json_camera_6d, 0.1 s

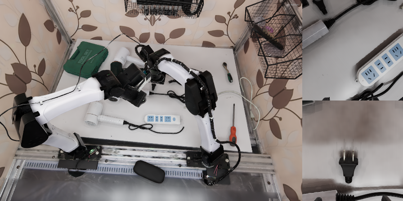R 21 -105 908, -1 27 96, 99 16 -4, 55. L -49 -10 749, 35 19 92, 78 49 -40, 40. Camera 833, 1 -47 -88
{"right": {"position": [0.021, -0.105, 0.908], "rotation": [0.162, -0.950, 0.267, 0.987, 0.157, -0.037], "gripper": 0.055}, "left": {"position": [-0.049, -0.010, 0.749], "rotation": [0.524, -0.851, -0.022, 0.777, 0.489, -0.396], "gripper": 0.040}}

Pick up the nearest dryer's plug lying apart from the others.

{"right": {"position": [0.014, -0.106, 0.947], "rotation": [0.165, -0.943, 0.288, 0.986, 0.155, -0.056], "gripper": 0.054}, "left": {"position": [-0.049, -0.010, 0.749], "rotation": [0.525, -0.851, -0.023, 0.776, 0.490, -0.396], "gripper": 0.039}}
